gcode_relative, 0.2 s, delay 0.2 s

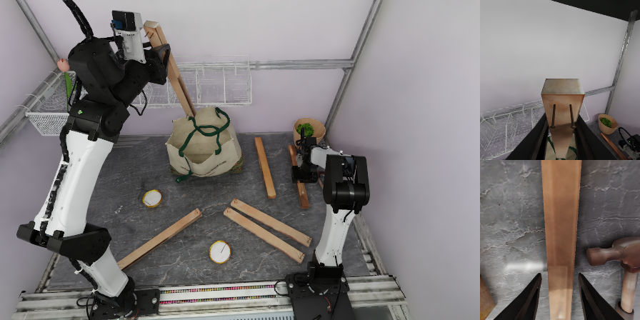R 401 -360 24, 19 -2 -98, -8 -100 1, 54. L 440 111 601, 91 -41 13, -41 -91 0, 32. Camera -135 -24 855, 63 -7 -77, -10 -99 2

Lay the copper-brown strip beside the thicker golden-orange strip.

T1 G91 G1 X-0.4 Y0.0 Z-0.2 A0.0 B0.0 C0.0 S12.5
T2 G91 G1 X13.0 Y-2.8 Z-21.6 A0.7 B2.4 C0.9 S0.0
